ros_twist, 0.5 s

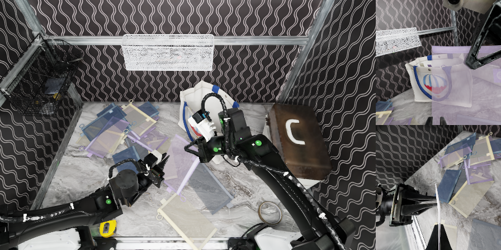R 247 -59 300, 25 82 -52, 75 -50 -43, 2. L 246 22 241, 81 -57 -11, -58 -79 -18, 10. Camera -129 -55 885, 63 0 -78, 0 -100 0

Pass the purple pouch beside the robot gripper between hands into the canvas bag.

right_twist: {linear: {x: 0.003, y: 0.000, z: -0.001}, angular: {x: -0.01, y: -0.03, z: 0.00}}
right_gripper: {position: 0.000}
left_twist: {linear: {x: 0.000, y: -0.001, z: 0.000}, angular: {x: 0.00, y: 0.00, z: 0.00}}
left_gripper: {position: 0.033}
